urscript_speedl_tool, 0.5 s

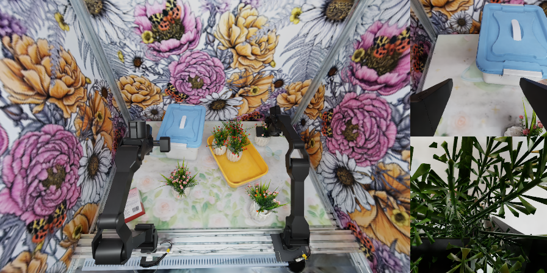R 428 815 724, 16 90 40, 99 -15 -6, 10. L -224 605 486, -2 66 75, 100 0 2, 86. Camera 882, 2 76 65, 100 -2 0

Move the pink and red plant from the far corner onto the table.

speedl(in_tool([0.059, 0.013, -0.170, 0.01, 0.38, -0.02]), a=5) # right
rq_move(255) # right
speedl(in_tool([0.000, 0.000, 0.000, 0.00, 0.00, 0.00]), a=5) # left
rq_move(0) # left
